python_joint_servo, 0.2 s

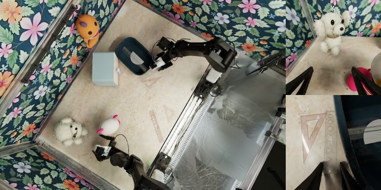R joints -3 102 49 -24 -29 -64, 325 -243 15, 23 47 -85, 90 -44 0, 41. L joints 3 93 18 59 -4 0, 385 342 101, 95 13 -29, 12 -99 -3, 92. Camera 255 56 1088, 5 -9 -99, -86 -51 0
right.servo_j([-0.050, 1.775, 0.857, -0.417, -0.504, -1.118])
right.gripper.move(0.041)
left.servo_j([0.054, 1.625, 0.310, 1.024, -0.064, 0.002])
left.gripper.move(0.092)

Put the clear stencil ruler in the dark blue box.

right.servo_j([-0.049, 1.790, 0.850, -0.410, -0.481, -1.115])
right.gripper.move(0.032)
